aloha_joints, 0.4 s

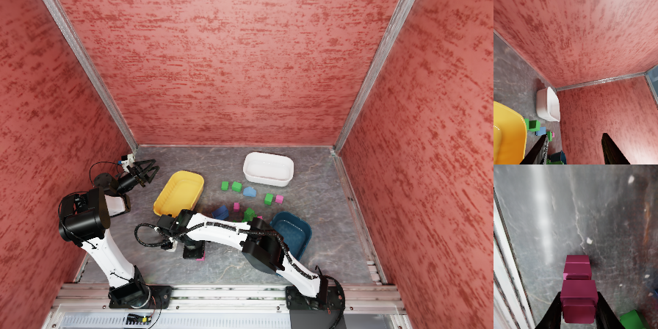R joints 71 131 113 -72 -1 -21, 144 117 67, 0 0 -100, 100 3 0, 31. L joints 23 114 50 77 69 -93, 447 320 204, 68 -73 7, -16 -6 98, 51. Camera -114 -64 906, 63 0 -78, 0 -100 0
[0.409, 1.985, 0.868, 1.343, 1.205, -1.623, 0.54, 1.236, 2.286, 1.979, -1.256, -0.009, -0.363, 0.32]

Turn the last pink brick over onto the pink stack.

[0.409, 1.985, 0.868, 1.342, 1.205, -1.623, 0.54, 1.239, 2.308, 1.977, -1.254, -0.005, -0.360, 0.00]
